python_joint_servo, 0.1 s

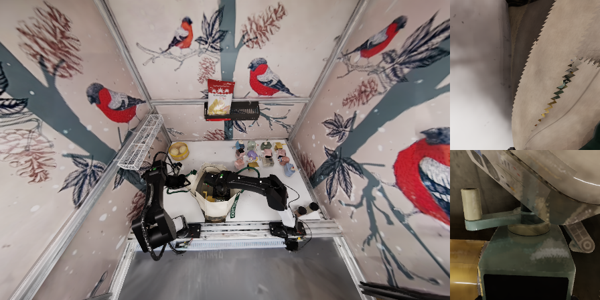R joints 66 121 100 -65 -1 70, 170 84 82, 0 8 -100, -7 -99 -8, 54. L joints 21 71 58 -73 37 18, 222 281 174, 25 -53 -81, -5 -84 54, 10. Camera -120 59 884, 65 -1 -76, -2 -100 0
right.servo_j([1.160, 2.113, 1.751, -1.130, -0.022, 1.219])
right.gripper.move(0.054)
left.servo_j([0.358, 1.233, 1.015, -1.275, 0.639, 0.314])
left.gripper.move(0.010)

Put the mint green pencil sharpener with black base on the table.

right.servo_j([1.158, 2.097, 1.886, -1.269, -0.028, 1.215])
right.gripper.move(0.013)
left.gripper.move(0.005)
